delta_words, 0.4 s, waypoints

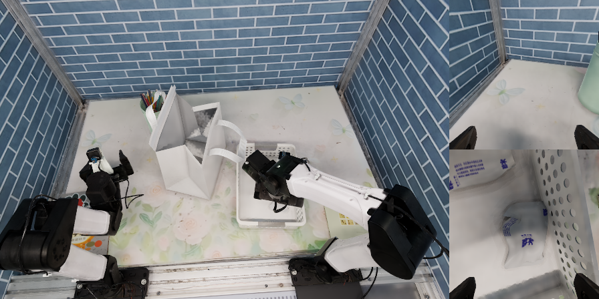R 161 768 338, 22 94 28, 95 -14 -26, 91. L -395 728 449, -36 16 92, 93 1 36, 92. Camera 860, -1 83 55, 100 1 0

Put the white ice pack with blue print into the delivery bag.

R right 8 down 37 away 3 ccw 1 tipleft 1 open 1 L right 0
